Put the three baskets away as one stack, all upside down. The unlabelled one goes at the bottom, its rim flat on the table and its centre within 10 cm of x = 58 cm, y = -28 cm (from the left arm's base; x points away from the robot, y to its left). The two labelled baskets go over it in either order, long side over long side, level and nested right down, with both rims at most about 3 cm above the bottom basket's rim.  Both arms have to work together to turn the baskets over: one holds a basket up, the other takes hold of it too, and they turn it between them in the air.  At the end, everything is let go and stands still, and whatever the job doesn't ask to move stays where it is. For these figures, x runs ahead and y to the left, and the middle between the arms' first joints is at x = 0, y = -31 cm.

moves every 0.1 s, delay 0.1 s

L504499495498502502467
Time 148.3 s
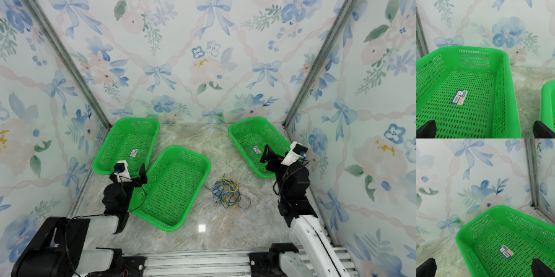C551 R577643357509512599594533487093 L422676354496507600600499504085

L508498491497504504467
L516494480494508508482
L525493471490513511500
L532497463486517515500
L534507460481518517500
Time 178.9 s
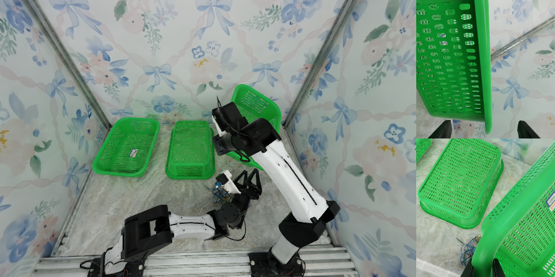C551 R519632353485580559591487540017 L548646336535476591539416462064

L505489522502496494500
L503490514502498496500
L501491510501498497500
L500492508501499497491
L500493507501499498491
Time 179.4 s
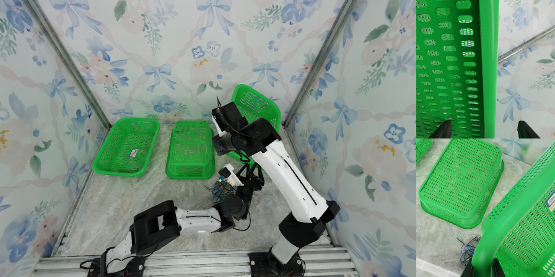C551 R519632353485580558591488540017 L550645340532473591537415462059

L499495507501499498481
L499496506501499498486
L499495505501499498460
L498494505501499498460
L498492505501499498473
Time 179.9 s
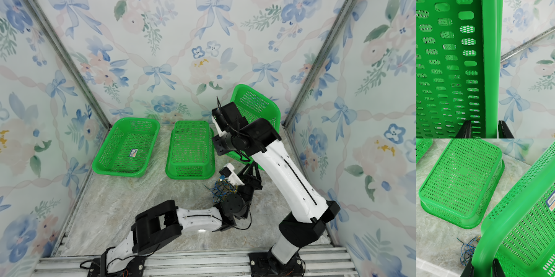C551 R518631353485579559590487541017 L551645341531473591536415462009

R501501498 L498495505501499499492
R501502498 L498495504501499499492
R501502498 L497495504501499499492
R501502498 L496496501500500500492
R501502498 L496496498
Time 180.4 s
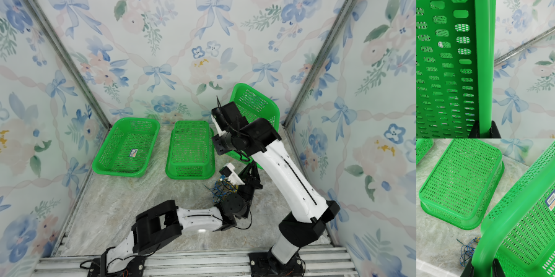C551 R518631354485579559590487541017 L551645341531473591536415462009

R501502498 L496497498
R501502498 L496497498
R501502498 L496497498
R501502498 L496497498
R501502498 L496497498
R501502498 L496497498
R501502498 L496497498
R501502498 L496496499
R501502498 L497496499
R502502499 L498496500
R502502499 L498496500
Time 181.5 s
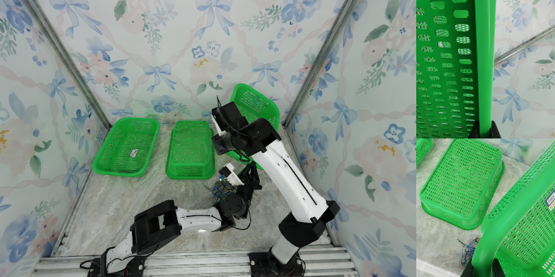C551 R518631353485579559591488540017 L550645341532473591537415462009

R502502499 L498496500
R502501499 L498496500
R502501498 L499495500
R501501498 L499495500
R500496496501499502490 L496494498501499503492
R499491494501498506490 L494493497502499507492
R497478488504496516490 L488490494504497516492
R496466482506495524490 L483486491507496524492
R497456477507494531490 L479483488509495531492
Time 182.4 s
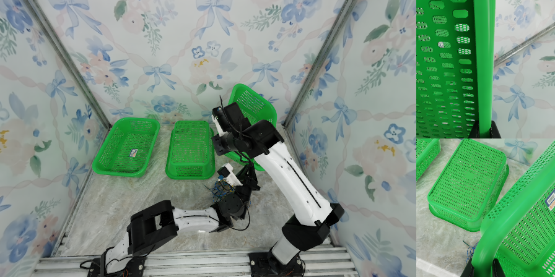C551 R517626350470574561591502542017 L546645339534478591552424462009

R497451476508493536490 L476480487511495535492
R498453476509492537490 L474479488511494536492
R498456476509492538490 L472480489511494537492
R499458477509492537490 L472479489511494537492
R499460477509491538490 L470477490511494537492
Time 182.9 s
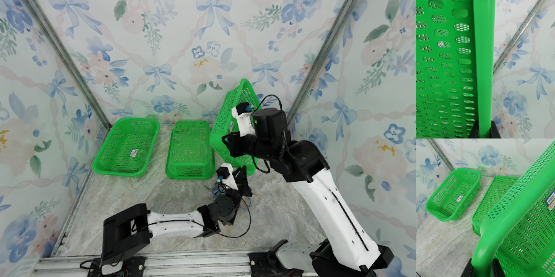C551 R520608341439544566579540547017 L537640333541487590582462457009

R501464477509491538490 L469476490511494537492
R501467477509491538490 L469475489511495538492
R501469477509491538490 L469473489511495538492
R502471477510491539490 L469471488512495538492
R503475478510491539490 L470471487512496538492
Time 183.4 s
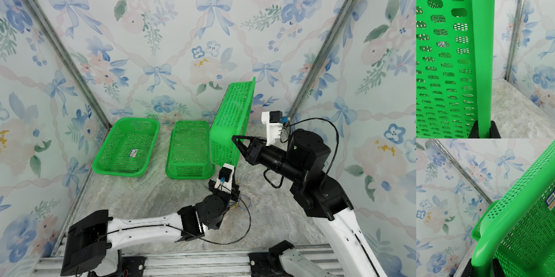C551 R526597332427502568551567553017 L525634328542499591590511459009

R503478478510491539490 L472471486512497538492
R503481477510491539490 L473469484511499538492
R505481476511492539490 L475468484511500538492
R507481474513494540490 L478465483511501538492
R507481473514496540490 L479463483511502539492
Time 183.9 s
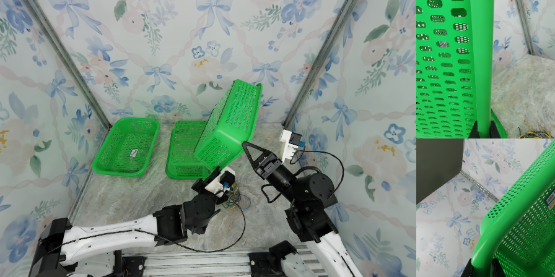C551 R531595325433464566517579560017 L514627324538510592576553463009

R506486473514497539490 L483464482510503537492
R506490473514498537490 L487465482509505535492
R505492477512499529490 L494471484507505527492
R504493481511499522490 L500477486505505520492
R502493485509499512540 L506483489503505511492
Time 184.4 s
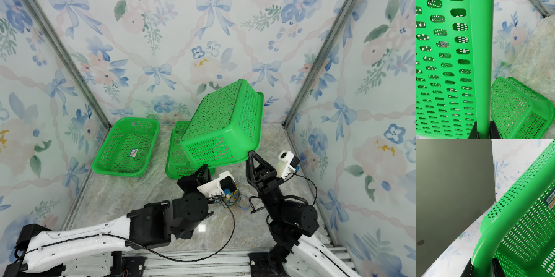C551 R534595319457435562483574565017 L505617320531518593546583469009

R501494488508499506540 L510487491502505505492
R501494490507499503533 L512490492501505500492
R501493492507500502505 L511489494500504497492
R504500487507499501500 L511487494500503495492
R506508483506499501500 L511486494500503494492
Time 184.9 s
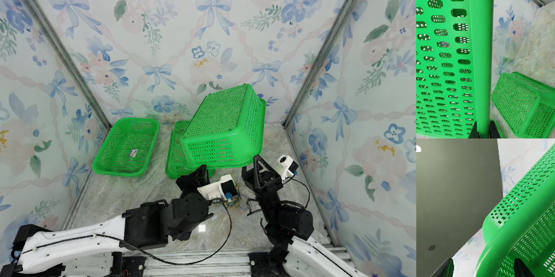C551 R535598317459432561479572566059 L505617319532520592537587468009

R514525473506498499500 L511487495501502494492
R522533462507498498500 L512488495501502494492
R522535471507502486500 L508495500501501495492
R515535489505507472500 L504502505502500497492
R504535508502509461500 L495522517504498501492
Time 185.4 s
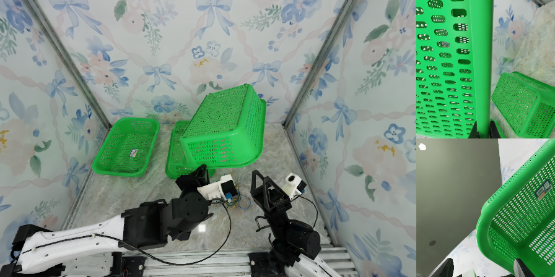C551 R547608308461430559489568573059 L505616319532520593536588468009

R489546519495507453500 L486541528505495506492
R483548521492504450500 L478554539507493510492
R484542515494503450500 L477553542509492511492
R487533510497503450500 L478549542510493509492
R489531509499504450500 L479544542511494507492
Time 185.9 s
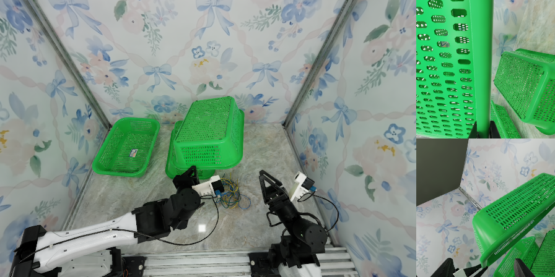C551 R548626319443468575546564562059 L490645334515522596516596476009

R492532511499505452500 L481542543512494506492
R496533514499507454500 L483546544513495508492
R499528513500506462500 L484547542513496509492
R501519510502505470500 L484543540513496508492
R500507505504502480500 L490524532513498503492
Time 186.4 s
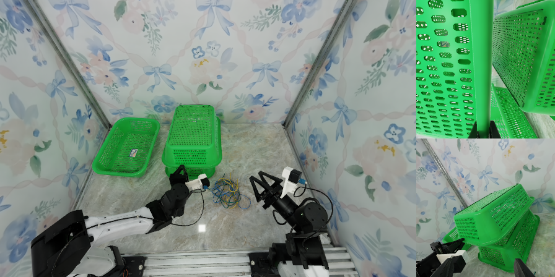C551 R547638324442498581573542554059 L478669349501519598496598481009

R499497502506500488500 L496508524513500498492
R499488500507499493500 L503492513512502494492
R498484500507499496500 L506486506511503491492
R498483500507499497500 L506489502508503492492
R498481500508499497500 L505494501505502494492
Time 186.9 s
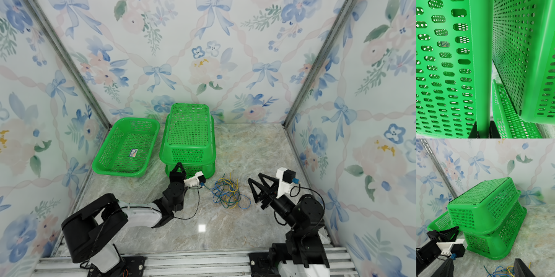C551 R547642324443504582578535552059 L476671355499510599494599489009

R497483499507498498500 L504500500503502495492
R498487499506498499500 L504502500502502496492
R498492499504499500500 L504502500502502496492
R498496499 L503500500502502497492
R499498500 L502497500502501497492
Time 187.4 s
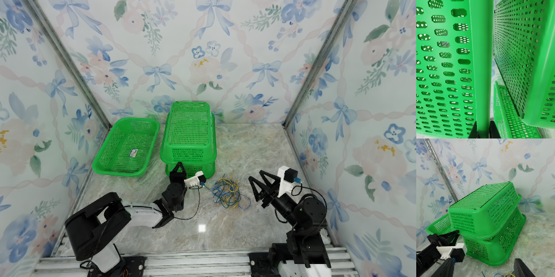C551 R547637324442499582578530555059 L477672355500509600496600491009

L501496500501500497492
L501498500
hold
R500502500
R500502500
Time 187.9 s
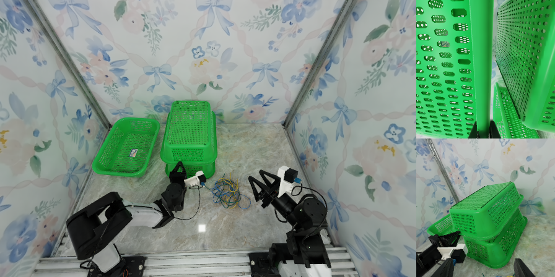C551 R547637324442499582578530555059 L477671355500508600498600492009

R500502500
R500502500
R500502500
R500502500
L500508500
R500502500 L499515499
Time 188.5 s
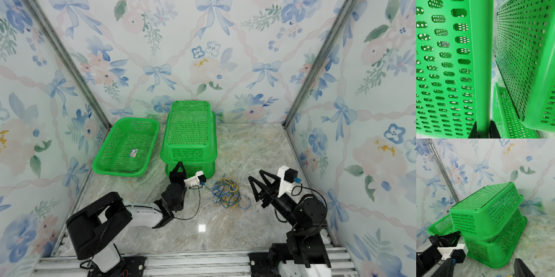C551 R547637324442499582578530555059 L477672355500508600498600492009

L498535498498500501492
L496551497497500500492
L495554496496500500492
L496548497495500499492
L498529498498500496492
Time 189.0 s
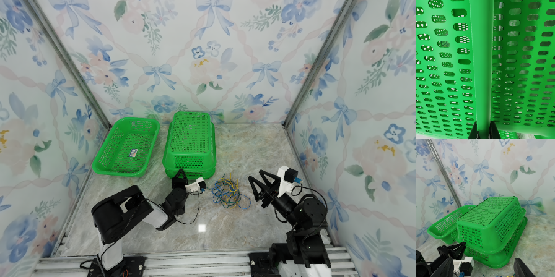C551 R547637324442499582578530555059 L476692354499516599493598484009

L499518499500500494492
L499510499500500496492
L499505499
L499502500
hold
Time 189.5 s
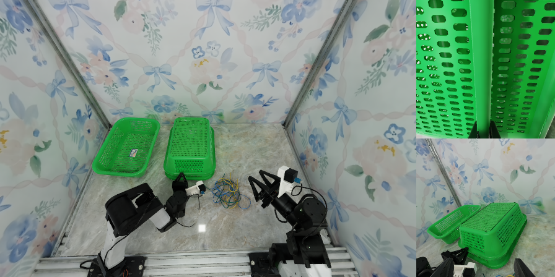C551 R547637324442499582578530555059 L476696354500517599497599483009

hold
hold
hold
hold
hold
L498500499
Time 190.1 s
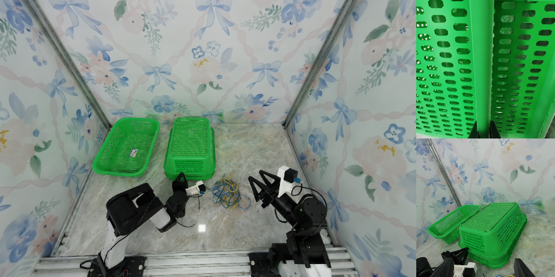C551 R547637324442499582578530555059 L476696354500516599498599484009

L498500499
L498501499
hold
hold
hold
hold
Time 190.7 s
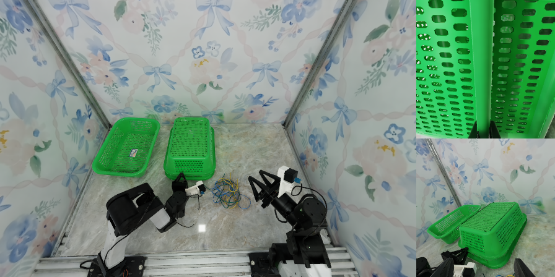C551 R547637324442499582578530555059 L476696354500516599498599484009

L500501500500500500514
L500500500500500500508
L500501500500500500506
L499504500
L499505499498500502500
L499505499498500503500
